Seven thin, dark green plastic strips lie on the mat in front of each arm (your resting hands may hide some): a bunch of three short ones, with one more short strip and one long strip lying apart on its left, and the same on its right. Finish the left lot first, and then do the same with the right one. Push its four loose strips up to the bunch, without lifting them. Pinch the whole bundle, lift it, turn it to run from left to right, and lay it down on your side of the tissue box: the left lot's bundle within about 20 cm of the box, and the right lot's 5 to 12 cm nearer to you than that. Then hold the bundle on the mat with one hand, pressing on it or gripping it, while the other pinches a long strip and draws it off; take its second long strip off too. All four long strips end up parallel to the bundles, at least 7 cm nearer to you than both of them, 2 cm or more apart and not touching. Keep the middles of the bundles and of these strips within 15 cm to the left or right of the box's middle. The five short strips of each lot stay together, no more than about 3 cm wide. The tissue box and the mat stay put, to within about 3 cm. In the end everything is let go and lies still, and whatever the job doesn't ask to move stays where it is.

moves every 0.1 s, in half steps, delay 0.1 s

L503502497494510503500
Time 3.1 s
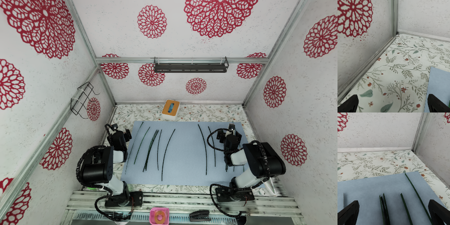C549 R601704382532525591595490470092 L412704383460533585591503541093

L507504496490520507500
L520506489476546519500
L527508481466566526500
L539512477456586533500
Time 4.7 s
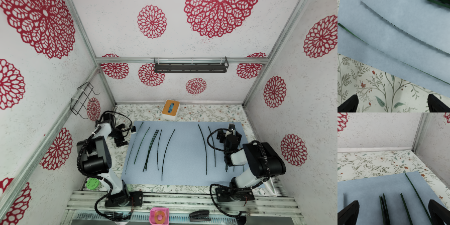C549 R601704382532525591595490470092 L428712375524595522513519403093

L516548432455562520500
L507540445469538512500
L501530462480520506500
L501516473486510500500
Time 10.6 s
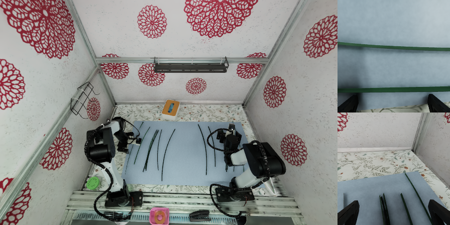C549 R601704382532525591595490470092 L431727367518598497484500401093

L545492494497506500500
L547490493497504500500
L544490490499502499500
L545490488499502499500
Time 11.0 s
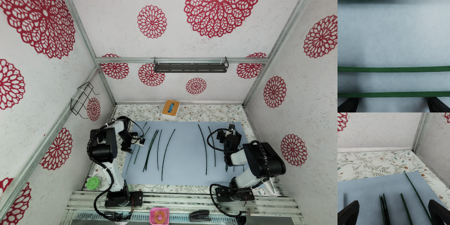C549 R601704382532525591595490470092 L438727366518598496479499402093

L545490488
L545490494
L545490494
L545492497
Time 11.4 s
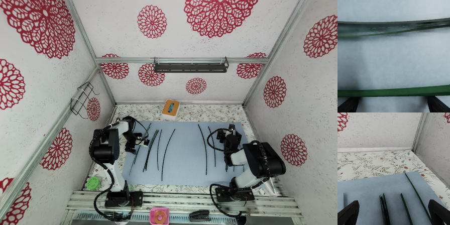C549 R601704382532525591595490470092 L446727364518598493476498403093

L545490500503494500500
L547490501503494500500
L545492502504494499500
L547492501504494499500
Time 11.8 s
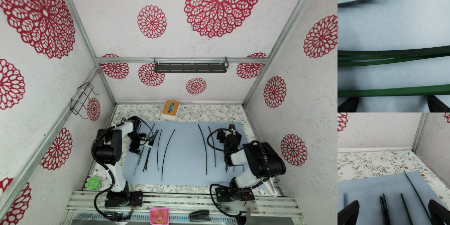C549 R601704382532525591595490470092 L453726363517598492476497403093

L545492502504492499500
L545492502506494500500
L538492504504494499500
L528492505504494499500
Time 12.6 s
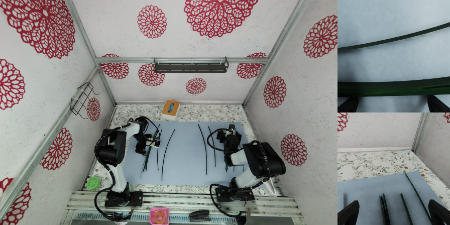C549 R601704382532525591595490470092 L461726362517598493477497403093

L517446508506498503500
L540444511506500506500
L593456508507502513500
L636468502507504521500
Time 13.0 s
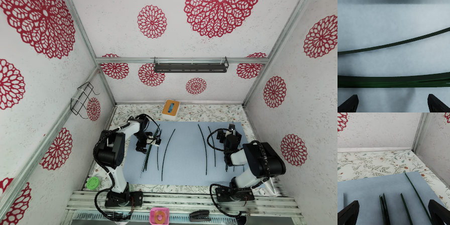C549 R601704382532525591595490470092 L467719362516598495475499403093

L661486501507502527500
L660508503506496531500
L613530505503488528500
L572540506504486524500
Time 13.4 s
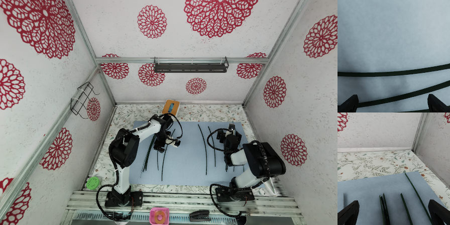C549 R601704382532525591595490470092 L494717361508600497466500406093

L521542510504484518500
L497542517504486513500
L493534518506490508500
L497532517507494504500
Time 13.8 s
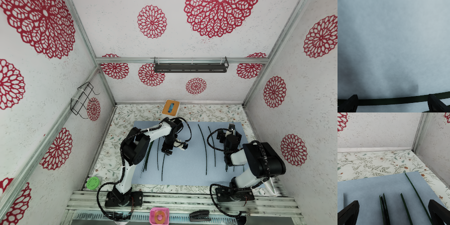C549 R601704382532525591595490470092 L501723360501600497470497405093

L497528514507494504500
L496522513504496504500
L497516514504496504500
L496514513504496504500
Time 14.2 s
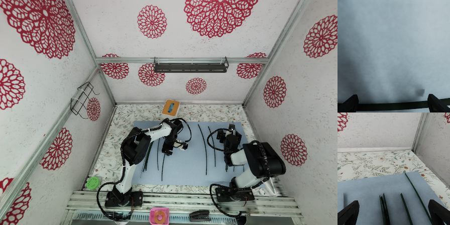C549 R601704382532525591595490470092 L501725360501600498470498405093

L496514513504496504500
L497512511504496504500
L496512510
L497506509
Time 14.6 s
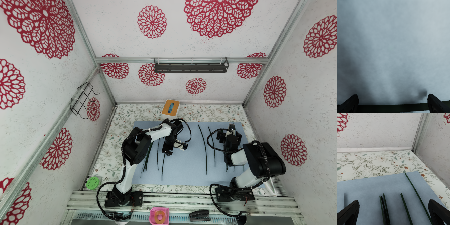C549 R601704382532525591595490470092 L500726361499600498471498404093

L500502506
hold
hold
hold
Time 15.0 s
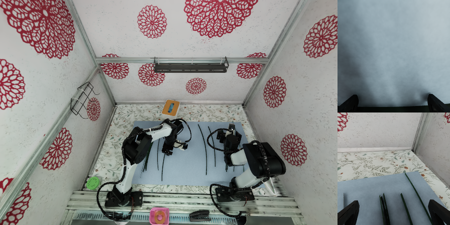C549 R601704382532525591595490470092 L500727362499600499472499404093

hold
L493492501
L484486502
L459486502501498499500
L438488501
L421484498501498499500
L414484499501498499500
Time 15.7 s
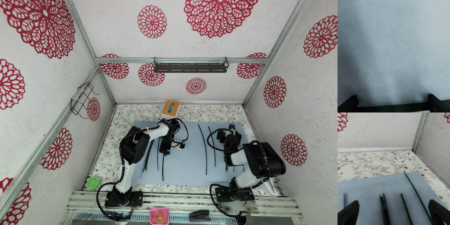C549 R601704382532525591595490470092 L492727363499600499476498403093

L415486501
L415486501504502499500
L419486499
L422486499504504499500
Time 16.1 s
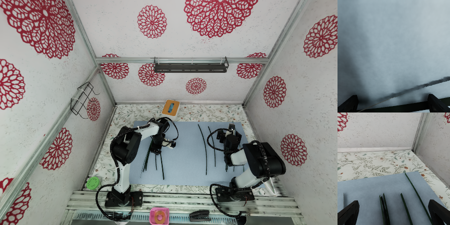C549 R601704382532525591595490470092 L479727363499600498480498402093

L442486499504506499500
L460486500504508499500
L483468497504510499500
L493448496503510497500
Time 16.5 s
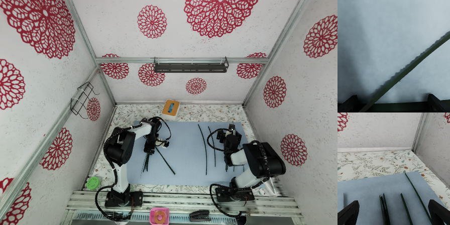C549 R601704382532525591595490470092 L470727364498600498482498402093

L496438496504494496500
L497432497507480493500
L496444496511444486490
L494456494513414479490
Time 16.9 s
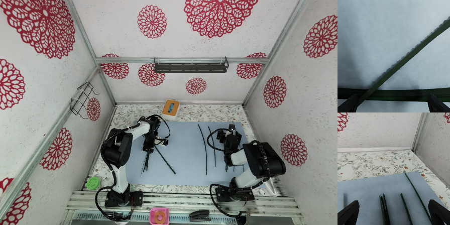C549 R601704382532525591595490470092 L469720364500600501489501401089

L493470493515388473489
L497482497517374469494
L501484504520368466491
L504484513524364464494
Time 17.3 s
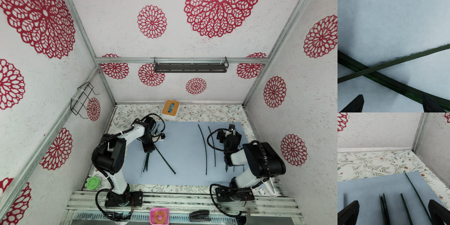C549 R601704382532525591595490470092 L466719362505600508537506407077

L504486518527364464491
L502488521528364466494
L502500521525390472495
L503512523522414477500
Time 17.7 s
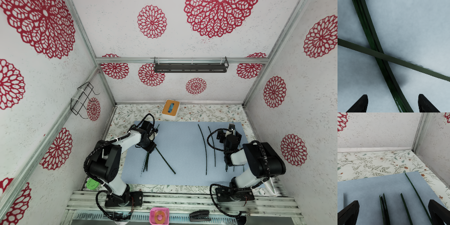C549 R601704382532525591595490470092 L465720361508597521586504450067

L506520523518446484500
L506522523515470490500
L506520520514484494500
L506522514510492499500
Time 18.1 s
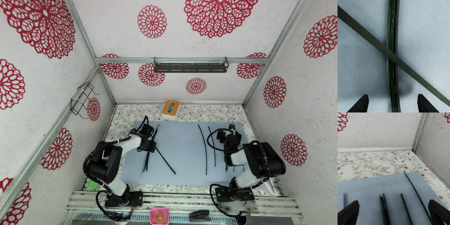C549 R601704382532525591595490470092 L464725363507596528597500477066

L504512510508496500500
L504502510508500500500
L504498507507500499500
L501498504506502500500
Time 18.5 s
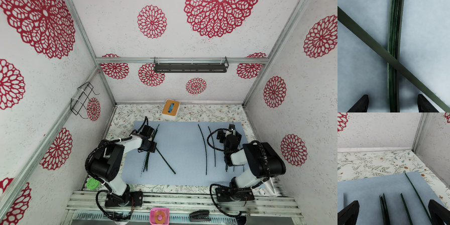C549 R601704382532525591595490470092 L465726364507595530598499478066

hold
hold
hold
hold
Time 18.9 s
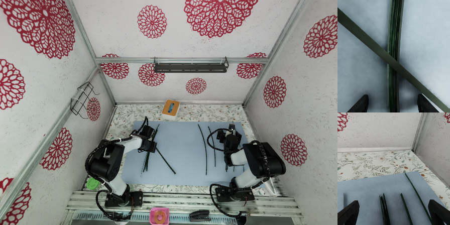C549 R601704382532525591595490470092 L465727364507595531598500479066

hold
hold
hold
hold
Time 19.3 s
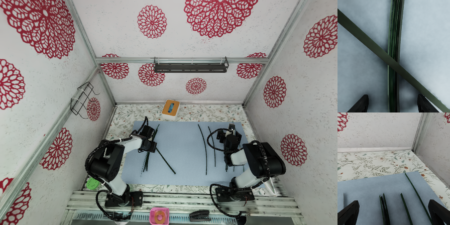C549 R601704382532525591595490470092 L465727364507595532598500479066

hold
hold
L501468499
L501440499
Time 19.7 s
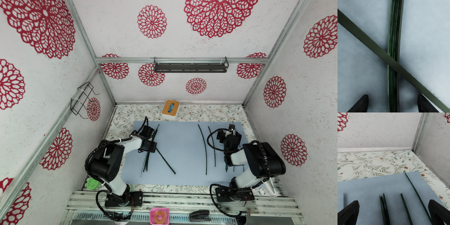C549 R601704382532525591595490470092 L465727364507595531598500478066

L497422511501494490500
L495418528505486480500
L481442551504470456485
L468464567501458436485
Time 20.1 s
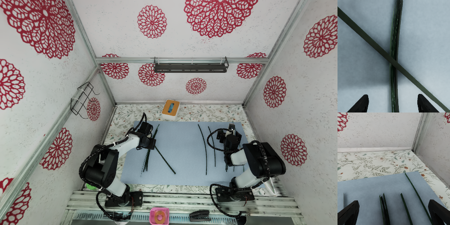C549 R601704382532525591595490470092 L464717366511593535598496481062

L465476587504448417481
L475478605509446405488
L485486612513446401483
L487486613516448401489
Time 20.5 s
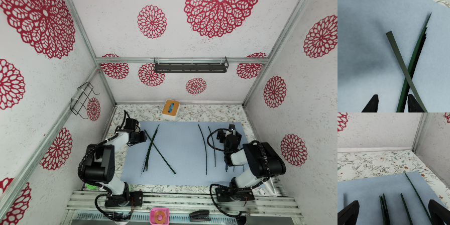C549 R601704382532525591595490470092 L453716378534584543589457514034

L497494592516460418491
L502502572515470433500
L510502549512484456500
L510500535511492472500
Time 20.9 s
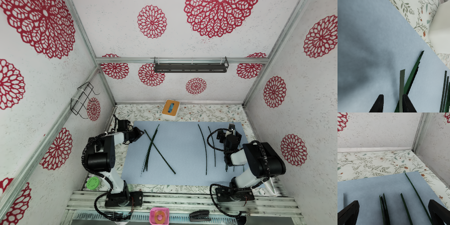C549 R601704382532525591595490470092 L451718388547570554569433527026

L507494527508498483500
L504494518507498487500
L502498513504500490500
L501500510503500491500
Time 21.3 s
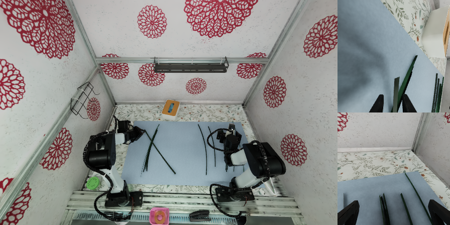C549 R601704382532525591595490470092 L452718391551564558563427526026

L500504508501500493500
L499504507500500494500
L499504504
L499500504
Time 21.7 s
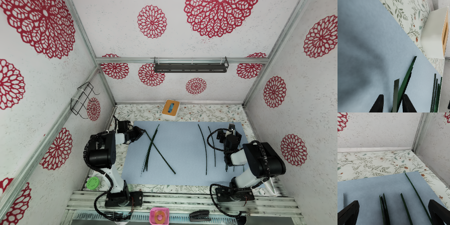C549 R601704382532525591595490470092 L452718391552563558562426526026

L500496506
L501496504
L500498503
L500496503
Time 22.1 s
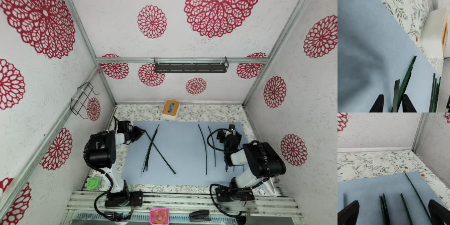C549 R601704382532525591595490470092 L452718391552563558561425526026

L500496503
L500496503
L500496503
L500498503
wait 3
L509504506
L517510508
L521516513
L527520515
L520518514
L511510514
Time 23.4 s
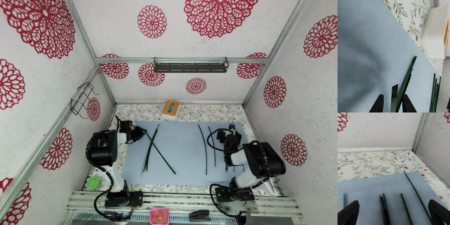C549 R601704382532525591595490470092 L456721393554563557561425526026

L503504511501496501487
L500502508501496501487
L500502506501496501493
L500504503
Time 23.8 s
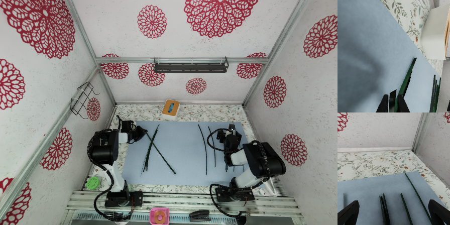C549 R601704382532525591595490470092 L457721394553562558560425526013

L500506503
L500506500
L500506500500500503488
L499504499499500501488
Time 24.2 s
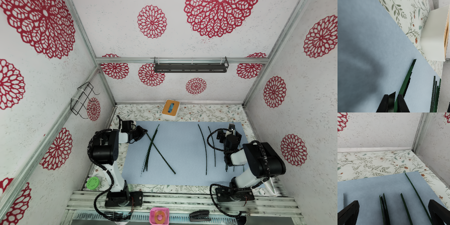C549 R601704382532525591595490470092 L457721394552562558560425526008

L499504499
hold
hold
hold
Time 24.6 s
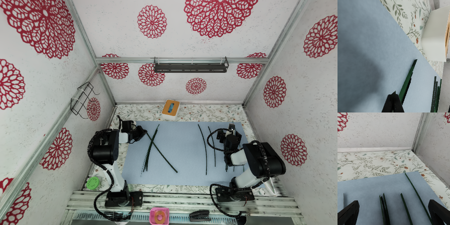C549 R601704382532525591595490470092 L457721394552562558561425526003

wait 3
L506500500497504506499
L511498500493508513499
L525492503489518531499
L537492503482526547499
L544498498476532561499
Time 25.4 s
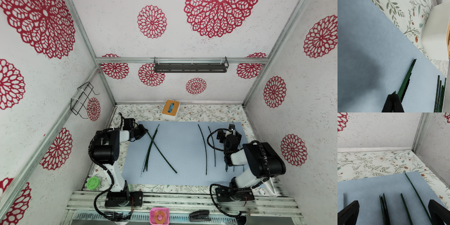C549 R601704382532525591595490470092 L460719396550567554568430524003

L540512488469534571499
L531530477464534577499
L522540469462534581499
L518540467465534584499
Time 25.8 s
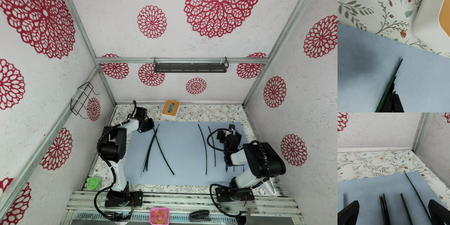C549 R601704382532525591595490470092 L471716401535584541589456512003

L514534469470536585499
L511530472474536586499
L508528474478536588499
L504526476481536588499
